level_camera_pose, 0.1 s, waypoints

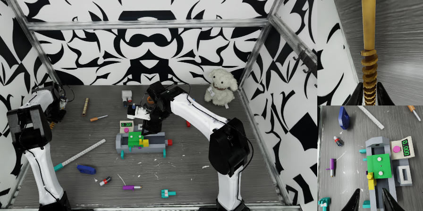R -63 687 437, -54 84 -7, 6 12 99, 33. L -553 817 572, -38 92 4, 91 39 -12, 18. Camera 861, 0 77 64, 100 0 0
R484672359446584493506512599033 L362704393462592504591539488018

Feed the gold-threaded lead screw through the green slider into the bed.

R487677349434572477509538592033 L379689387459591511587542474005
